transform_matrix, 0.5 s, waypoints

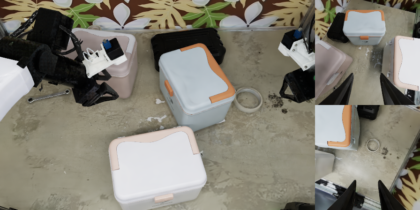R 286 -313 240, 32 15 -93, 40 -92 -1, 49. L 312 117 234, 24 -60 -76, -94 -35 -2, 59. Camera -98 16 789, 54 -2 -84, -3 -100 0
right matrix: 0.857 0.400 0.323 0.286 0.371 -0.916 0.150 -0.313 0.356 -0.008 -0.934 0.240; gripper: 0.049
left matrix: 0.253 -0.938 0.237 0.312 -0.719 -0.346 -0.602 0.117 0.647 -0.019 -0.762 0.234; gripper: 0.059

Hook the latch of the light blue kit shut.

right matrix: 0.856 0.402 0.325 0.286 0.373 -0.916 0.150 -0.313 0.358 -0.008 -0.934 0.240; gripper: 0.048
left matrix: 0.263 -0.943 0.202 0.305 -0.731 -0.331 -0.596 0.118 0.630 0.009 -0.777 0.229; gripper: 0.060
